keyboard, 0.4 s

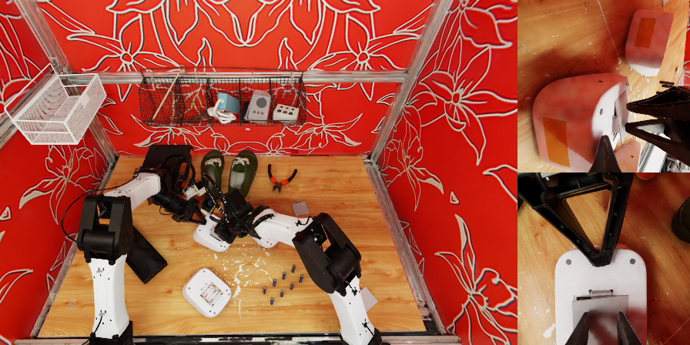R -131 814 470, -57 77 29, 45 0 89, 24. L -190 807 495, 70 70 -14, 64 -71 -30, 0. Camera 873, 0 75 67, 100 0 0

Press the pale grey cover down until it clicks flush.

R> d3 f22 s7 k2 l2 x1
